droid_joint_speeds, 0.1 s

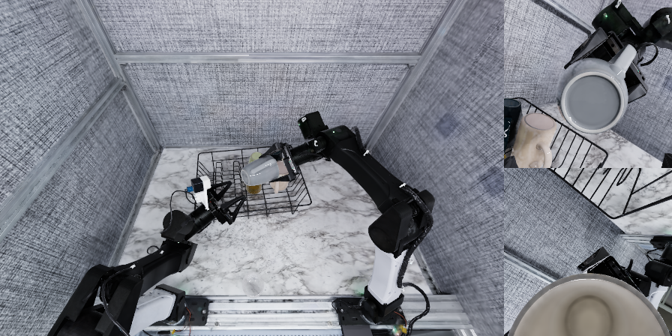R joints 23 115 115 -61 -59 86, 355 13 292, -10 88 -46, -75 -37 -54, 79. L joints -15 72 15 72 36 -32, 283 119 269, 59 -78 22, -79 -50 36, 95. Camera -61 65 795, 64 0 -77, 0 -100 0

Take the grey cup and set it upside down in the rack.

[0.00, -0.05, -0.06, 0.04, -0.07, 0.00, 0.60, -0.21, -0.01, 0.38, -0.50, -0.33, 0.15, 0.00]
